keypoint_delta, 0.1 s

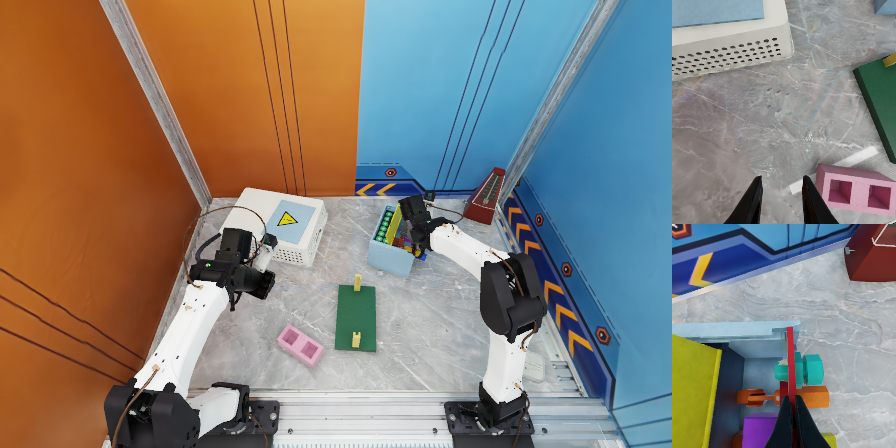R 266 767 626, 28 69 66, 93 -1 -38, 5. L -186 719 408, 21 88 44, 91 -1 -42, 31. Camera 900, 0 77 64, 100 0 0

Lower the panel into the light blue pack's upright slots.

R498517502504499499494499504 L500500500504500498496500502
